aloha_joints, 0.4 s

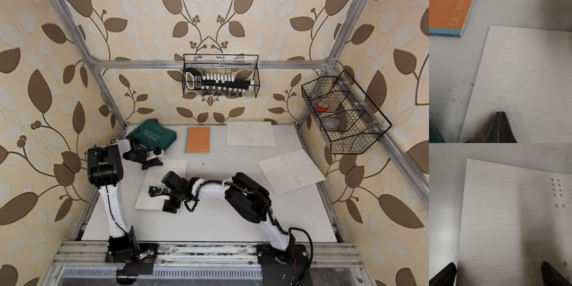R joints 64 125 85 -13 -8 -23, 217 195 36, 13 61 -78, 99 -5 12, 91. L joints 11 131 91 -53 47 97, 426 268 16, 11 -72 -69, -99 -12 -4, 0. Camera -142 -38 884, 64 1 -77, 1 -100 -1
[0.195, 2.278, 1.584, -0.929, 0.826, 1.686, 0.00, 1.110, 2.176, 1.485, -0.219, -0.146, -0.407, 0.97]

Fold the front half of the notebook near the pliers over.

[0.196, 2.292, 1.583, -0.957, 0.781, 1.685, 0.00, 1.136, 2.108, 1.500, -0.279, -0.042, -0.467, 0.96]
